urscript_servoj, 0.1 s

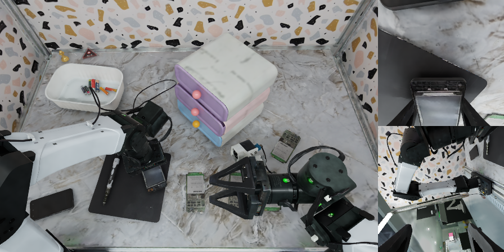R joints 32 54 15 36 -60 103, 134 -48 226, -3 100 -4, -25 -4 -97, 71. L joints -34 102 59 -43 1 -57, 258 127 23, 6 -6 -100, 37 -92 8, 56. Camera 7 -5 697, 50 3 -87, 3 -100 -2
servoj([0.5520, 0.9475, 0.2694, 0.6298, -1.0394, 1.8050]) # right
rq_move(51) # right
servoj([-0.6000, 1.7805, 1.0364, -0.7527, 0.0116, -0.9862]) # left
rq_move(94) # left

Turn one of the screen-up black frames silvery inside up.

rq_move(50) # right
servoj([-0.6002, 1.7871, 1.0203, -0.8019, -0.0111, -1.0126]) # left
rq_move(211) # left
